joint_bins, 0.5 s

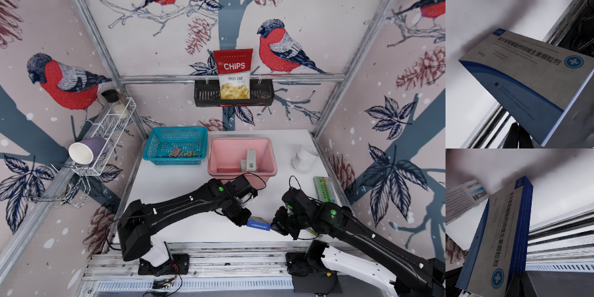R joints 48 47 44 -59 -14 90, 101 -131 155, 11 51 -85, -60 -65 -47, 0. L joints -59 88 72 -54 21 -18, 118 -22 157, -16 -44 -88, -68 -60 42, 0. Camera -122 61 886, 65 0 -76, -1 -100 0

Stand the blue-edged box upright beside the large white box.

181 158 139 157 155 168 0 131 83 92 120 121 139 0
